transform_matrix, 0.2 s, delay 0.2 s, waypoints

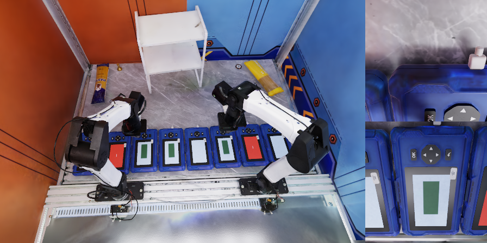R 206 -157 154, -2 -1 -100, 0 -100 1, 0. L 250 240 47, -2 1 -100, 2 -100 -1, 0. Camera -179 48 912, 50 -2 -87, -4 -100 0
right matrix: 1.000 0.005 -0.016 0.206 0.005 -1.000 -0.010 -0.157 -0.016 0.010 -1.000 0.154; gripper: 0.000
left matrix: 1.000 0.024 -0.017 0.250 0.024 -1.000 0.007 0.240 -0.017 -0.008 -1.000 0.047; gripper: 0.000

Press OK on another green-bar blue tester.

right matrix: 1.000 0.003 -0.016 0.206 0.003 -1.000 -0.001 -0.157 -0.016 0.001 -1.000 0.155
left matrix: 0.999 0.032 -0.011 0.256 0.032 -0.999 0.003 0.139 -0.011 -0.003 -1.000 0.087
